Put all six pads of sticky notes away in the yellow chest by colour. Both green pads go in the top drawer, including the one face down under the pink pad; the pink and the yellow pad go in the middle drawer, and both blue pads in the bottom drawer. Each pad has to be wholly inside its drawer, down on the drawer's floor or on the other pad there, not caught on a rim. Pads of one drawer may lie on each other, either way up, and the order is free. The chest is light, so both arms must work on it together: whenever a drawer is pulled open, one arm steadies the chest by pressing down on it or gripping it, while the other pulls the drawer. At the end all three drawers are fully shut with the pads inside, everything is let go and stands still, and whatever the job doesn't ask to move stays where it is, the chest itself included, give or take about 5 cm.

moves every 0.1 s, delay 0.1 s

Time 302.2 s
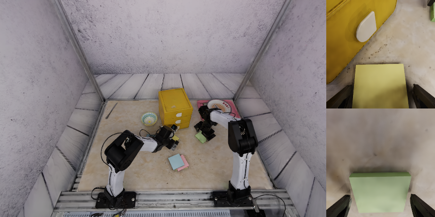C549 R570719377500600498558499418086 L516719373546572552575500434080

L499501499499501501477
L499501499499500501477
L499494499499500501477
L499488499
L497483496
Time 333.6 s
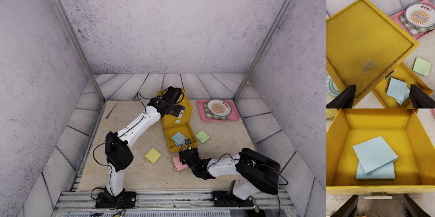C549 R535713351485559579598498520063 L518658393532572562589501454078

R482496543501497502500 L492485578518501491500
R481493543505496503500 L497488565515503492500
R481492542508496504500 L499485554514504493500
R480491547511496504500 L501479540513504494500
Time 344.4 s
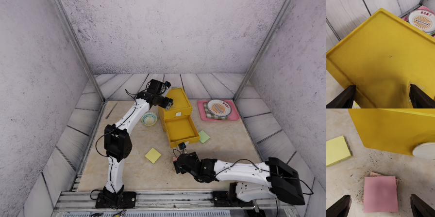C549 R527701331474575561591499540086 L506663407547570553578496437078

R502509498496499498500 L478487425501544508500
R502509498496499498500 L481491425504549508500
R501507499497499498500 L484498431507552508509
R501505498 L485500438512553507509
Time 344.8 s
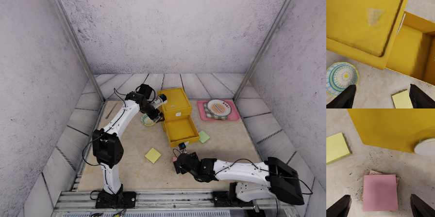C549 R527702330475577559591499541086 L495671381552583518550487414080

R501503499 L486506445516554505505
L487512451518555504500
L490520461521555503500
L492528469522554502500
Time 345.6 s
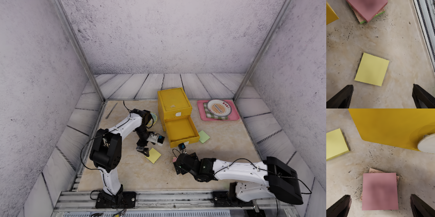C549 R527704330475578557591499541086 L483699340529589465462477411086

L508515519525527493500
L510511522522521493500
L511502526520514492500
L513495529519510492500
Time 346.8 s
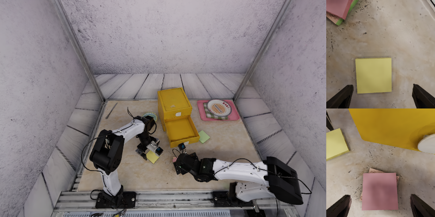C549 R527704330475578557591499541086 L483707341523594473435494424086

L502499504
hold
hold
hold
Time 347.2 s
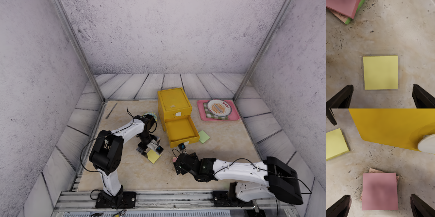C549 R527704330475578557591499541086 L484707343525594477435498424086

hold
R498504502501500501500 L502507501500500500500
R496510503 L504514503
R496516503 L504521503
R498522502500501500500 L502527500
R500524501 L500532496497500501500
R500522501 L499533493496500502500
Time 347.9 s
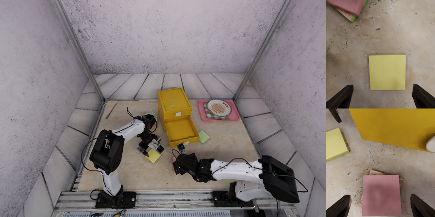C549 R526707331475578558591499541086 L485709345526595480435502424086

R500520500 L499530494496500502500
R500517500 L499526494496500502500
R500515500 L498525493496500502500
R500514500 L497525491496500502500
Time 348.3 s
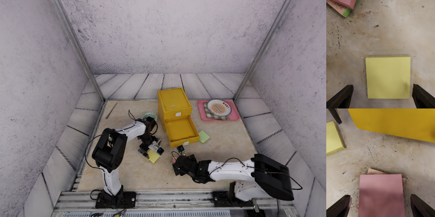C549 R526712331474578558591499541086 L485715345526595480434502424086

R502515499 L497521491495500502500
R503516499500500499500 L497518491495500502500
R503513499 L497515492496499502500
R503509499 L497513491496499502500
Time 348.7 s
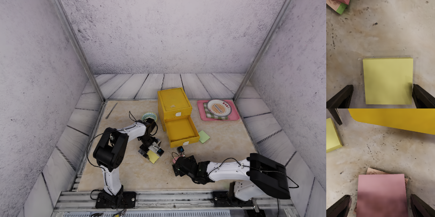C549 R526715331474577558591500541086 L485717345526595480434502425086

R503507499 L497513490495499502500
R503506499 L497512491495500502500
R504507499 L497510492496500502500
R504507499 L498507494497500501500
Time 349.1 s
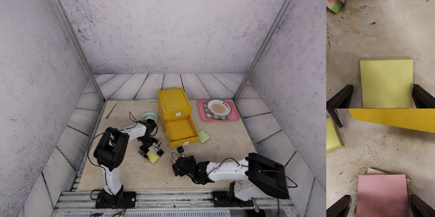C549 R526715331474577558591500541086 L485719345525594479434501425086

R504506499 L498506494497500501500
R502504499 L498506494497500501500
L498506494497500501500
L498505494497500501500
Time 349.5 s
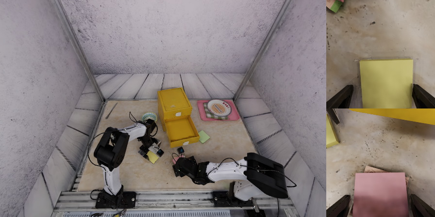C549 R527717331475578558591499541086 L485719345525594479434501425086

L498505494497500501500
L498505494497500501500
L498505494497500501500
L498505494497500501500
L498505495497500501500
L498505494497500501500
L498495493496500502500
L497486491496500502500
L497474491496500502500
L497463493497499501500
L500459501
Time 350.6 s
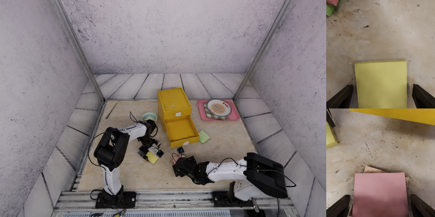C549 R527717331475577558591499541086 L484718342523594474434495425086

L502459507504499498500
L502467506504499498500
L501474505504499498500
L501479504503500498500
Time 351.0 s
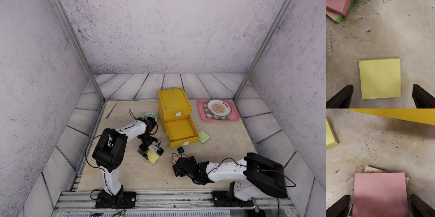C549 R527717331475577558591499541086 L484712342523594473434494425086

L501480505504500498500
L502480507505500498500
L502480508505500497500
L502483507505500498500
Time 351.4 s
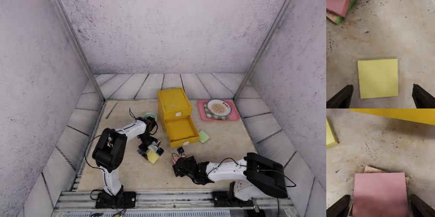C549 R527717331475577558591499541086 L484710341523594473435494425086

L501489504503500498500
L500497500
hold
hold
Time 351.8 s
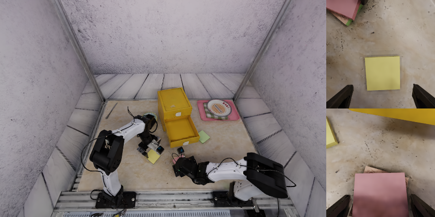C549 R527717331475577558591499541086 L485707343524594476434498424086

hold
L500508500
L500515501501500500500
L499521501
L499527500
L499527501
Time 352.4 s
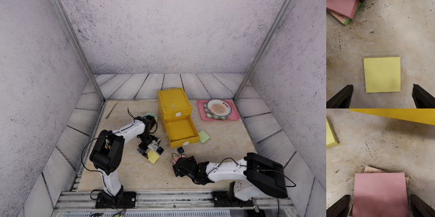C549 R527717331475577558591499541086 L484709342524594477434499424086

L500528502
L500527502
L500526501
L500524501499500501500
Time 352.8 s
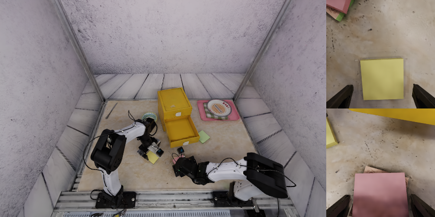C549 R527717331475577558591499541086 L484714342525594478434499425086

L499523500
L499519499
L498515498
L499512498
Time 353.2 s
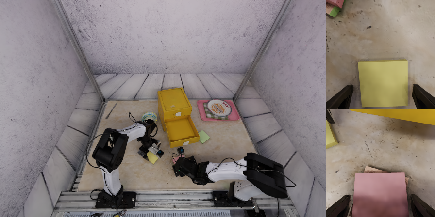C549 R527717331475577558591499541086 L484717343525594478434500425086

L499512498
L498512498
L498512497
L498510497
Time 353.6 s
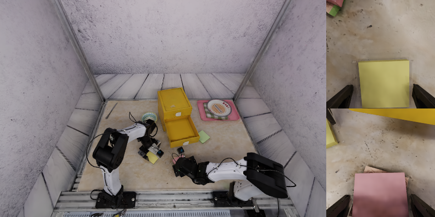C549 R527717331475578558591499541086 L484718343525594478434500425086

L499506499
L500502501
hold
hold
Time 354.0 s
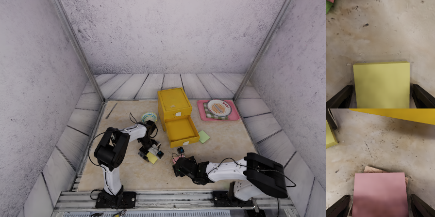C549 R527717331475578558591499541086 L484720342524594477434498425086

hold
hold
R500500500500500500464 L499500500499500500464
R500500500500500500464 L499499500499500500464
R501500500499500499477 L499499499499500500477
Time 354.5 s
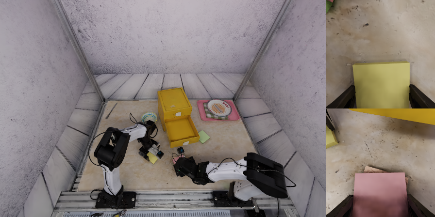C549 R527717331475578558591499541074 L484720342524594477434498425074

R501501500499500499477 L499499499499499500477
R502495499499500499477 L499489498499499500477
R502489499 L498480497498499501490
R504481498 L498468498498498500490
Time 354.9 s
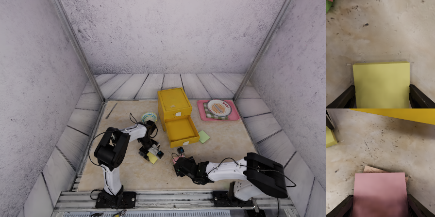C549 R527717331476578558591498541074 L484720342524594476434498425074

R505475497500500500490 L500459501499496500490
R505462496502501501490 L501452504500493498490
R508455494503501501490 L500449505500490498490
R511443495504501501490 L500450505499488498490
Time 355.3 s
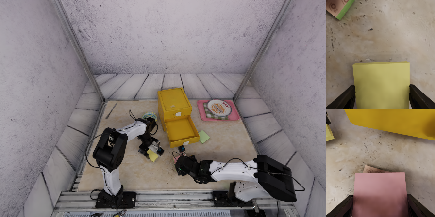C549 R528709330477578558591497541074 L484712343524594476436496423074

R514436496505501501490 L502451504498486497490
R515433504505502500490 L504452504497484496490
R515434509504502500490 L505451505498483496490
R513444519503503499490 L506456506499485496490
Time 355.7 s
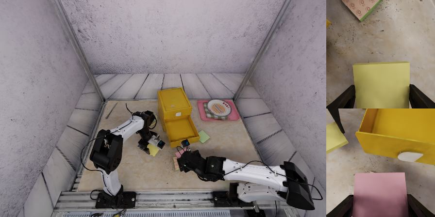C549 R529688330473574562592500540074 L485701347527594478446496416074

R512453527502503498490 L506460505500487495490
R508467536501503498490 L504470501500490496490
R501477542499502498490 L502478499500493496490
R495492553497502499490 L502482498501496497490
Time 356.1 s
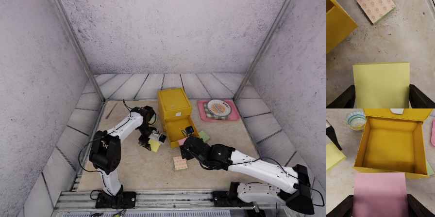C549 R533673341478572566594499533074 L486694349530593480455496411074

R490500561496502500490 L502483499501497496490
R487507562496502501490 L503483500502498496490
R483509560497501503490 L503483501502498496490
R481508550499499504490 L503485501503498496490
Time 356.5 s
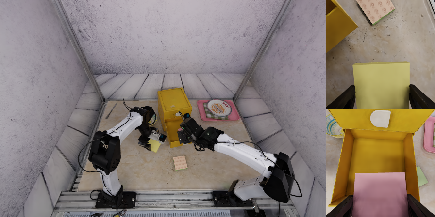C549 R533676360488577563597495524074 L486693349531593480457495410074

R483506543500499505490 L502489500502499497490
R485502533501499505490 L501496500
R486499527501499505490
R488495518502498505490 L500502501
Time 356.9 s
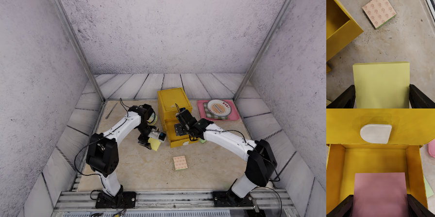C549 R531682373490580560598496521074 L487689349534592483458498409074

R490493511502498505490 L500503501
R492492506502498504490 L500503501
R492491506503498504490 L500502501
R493492506503498504490 L500502501
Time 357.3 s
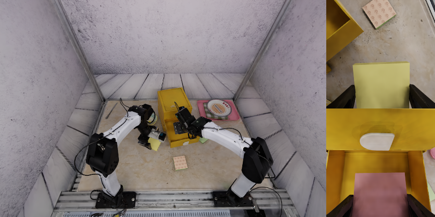C549 R530682375490580560598496521074 L487689349534592483458498409074

R493493505502498504490 L500502501
R494494505502498504490 L500502501
R496495504502499503490 L500502501
R497496502 L500502501
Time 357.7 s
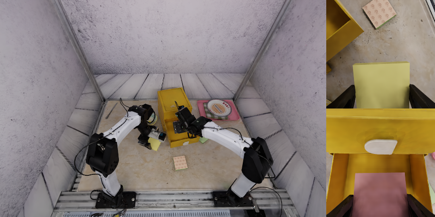C549 R528681376487579560597498523074 L487689349534592483458499409074

R499497501 L500503500
L500502500
hold
hold
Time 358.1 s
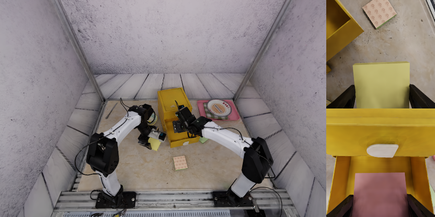C549 R528681376486578561597499523074 L487689349534592482458498409074

hold
R500507500
R499514501
R499525501
R501535499
R502539498
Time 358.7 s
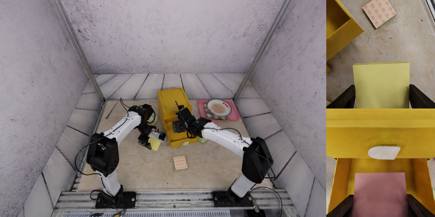C549 R527683377485577562597500523074 L487689349534592482458498409074

R502537498
R501531499
R501526499
R501520499
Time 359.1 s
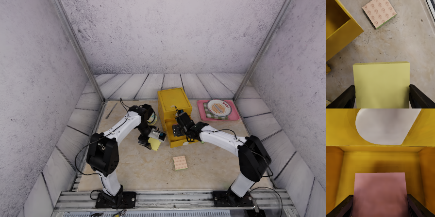C549 R527691377485577562597500523074 L487689349534592482458498409074

R502516498
R503513497498500498514
R504513496497500498510
R505505494496500497508
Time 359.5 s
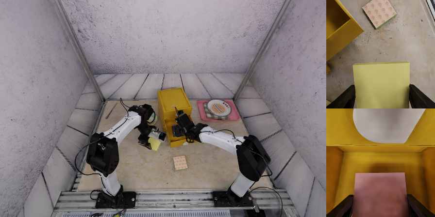C549 R527692377485576563597501523080 L487689349534592482458498409074

R506495494496500497500
R505486494496500497500
R504478496498500498500
R506479492499501498500
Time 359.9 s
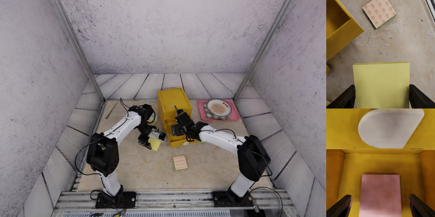C549 R527689378485577562597500523084 L487689349534592482458498409074

R508482488501501499500
R510480477505501499500
R513477469509502500500 L499501499499499501490
R515477452514503501500 L503491502498493501490
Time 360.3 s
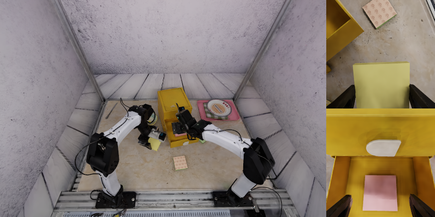C549 R528682375484574565597501523084 L487689349534592482458498409074

R516475445519504503500 L506482504498488500490
R517481443521505504479 L515467511498479500490
R518486447522506505479 L522457516498473499490
R517500458518506504489 L533456520498467500490
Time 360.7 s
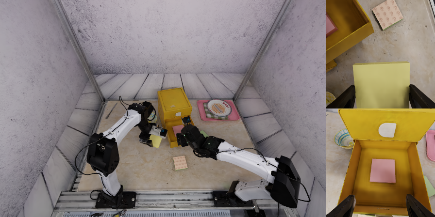C549 R530675356479561576596500527069 L489684352536592487469499405074

R516511467514506504500 L539462522497463500490
R514524481510507503500 L543477524496461502490
R511533488506506502500 L545487527496460503490
R509537496503505502500 L548501530497461504490
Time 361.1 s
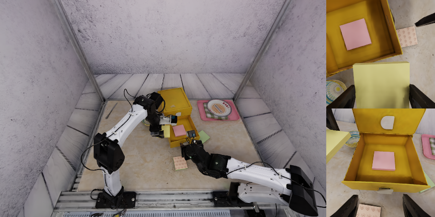C549 R533680344477551583596499527063 L503672360539592499499499400074

R506537501501504501500 L550509533499462504490
R505532503499503500500 L548519532500466504490
R505527503499503499500 L545525532502470503490
R505517502 L534528527503477502490
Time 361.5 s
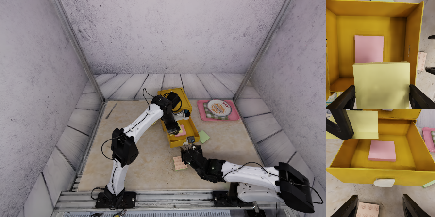C549 R534690344479551583597498525063 L519678367532595506530496405074

R505512500 L525528523504482500490
R505510499 L515522518505488499490
R506510499 L509519514505492498490
R507511498 L506518511504496499490
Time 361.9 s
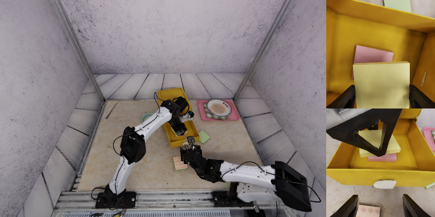C549 R534691345479550584597499525063 L526688371528596510544497410074

R507512498498502498500 L505517508504497499490
R506510498498502498500 L506512508505498498490
R505506499 L504513507505498498490
R504503499 L504504507505499498490
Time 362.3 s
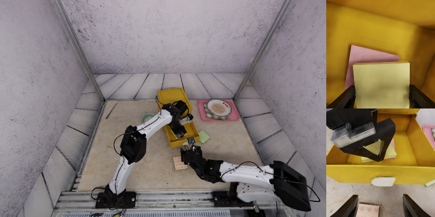C549 R535693344480551584597499524063 L526696371526596509546496411074

R503502499 L505496507505499498490
R502501500 L504496505504499498490
R502500500 L504496504504499498490
L504496504504499499514
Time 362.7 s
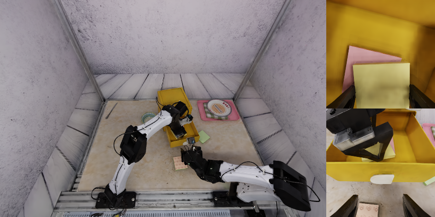C549 R535694344480552583597499523063 L526697372527596511546497411074

L503495504503499499510
L503495503503499499508
L502495502
L501496501
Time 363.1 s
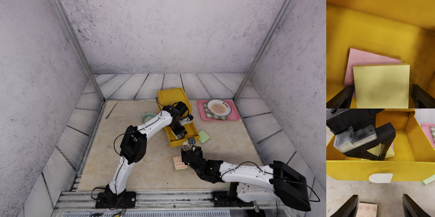C549 R536694344481552583597498523063 L527697372528595512546498411084

L500495501
L499495500
L499494501
L500495500
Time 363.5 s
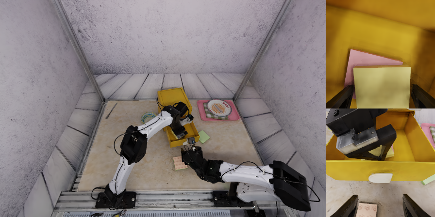C549 R536694344481552583597498523063 L527697373527595513547499412084

L500495500
L500495500
L500497500
hold
hold
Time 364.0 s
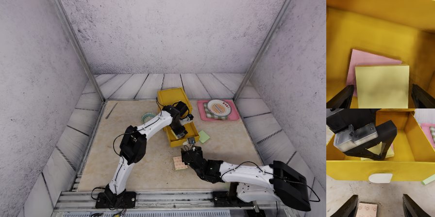C549 R536694344481552583597498523063 L527696373528595514547499412084

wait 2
L499492499
L498485498499500501500
R499498501 L498476498
R499498501 L499472499
R498497502503500502500 L498479499
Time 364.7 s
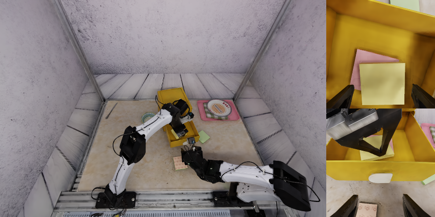C549 R536694344481552583597498523063 L527690373529594515547500412084

R498496503506500503500 L497489498497499502500
R498496504508500503500 L497490497498495500500
R499500503509500502500 L497489497499491497500
R499502504508500501500 L496472500504484491500
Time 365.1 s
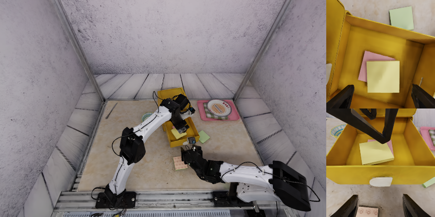C549 R535693345480547586598500522063 L528682374531593518549500413084

R498503505507499500500 L495450502510478485500
R497503507505498500500 L495433513517473479494
R497503508504498500500 L496426524522471476494
R495503515503498500500 L494439538523472477500
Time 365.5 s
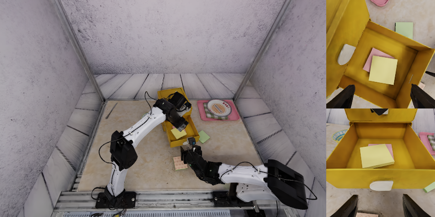C549 R535692347480542589597500522063 L524667372538587533565500424080

R493504521 L492453549522474480500
R489504533500497499500 L490470563521477483500
R482500542500495501500 L486478573521479485500
R477496551501495502500 L481487583520483487500
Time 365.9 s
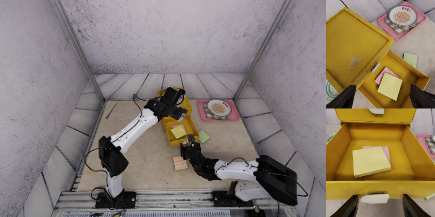C549 R535695355483542589598497520063 L522652383542569559581500441078

R477496555501494502500 L482494587520487488500
R476496556501494502500 L486509585516492491500
R477497556501494502500 L490522580512496495500
R478497553501494502500 L496524567509499497500
